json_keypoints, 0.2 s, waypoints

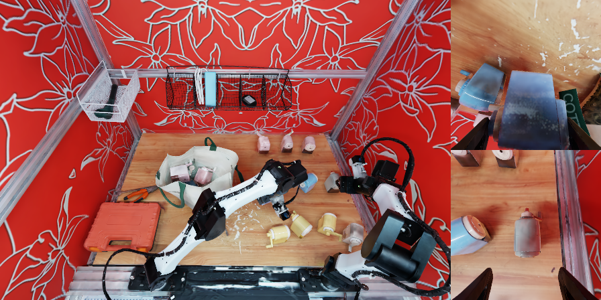R 337 -446 130, 63 1 -78, 1 -100 -1, 69. L 290 -100 126, 38 6 -92, -42 90 -11, 77. Camera -135 67 880, 65 0 -76, 0 -100 0
{"right": {"points": [260.9, -448.1, 223.0, 336.3, -401.7, 130.5, 336.8, -491.1, 129.3]}, "left": {"points": [244.1, -108.0, 236.5, 269.1, -56.5, 120.3, 310.1, -144.0, 131.1]}}

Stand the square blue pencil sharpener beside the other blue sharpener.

{"right": {"points": [260.8, -447.7, 223.0, 336.2, -401.0, 130.3, 336.6, -491.4, 129.2]}, "left": {"points": [254.7, -114.4, 222.4, 291.0, -79.1, 109.9, 313.8, -131.4, 115.5]}}
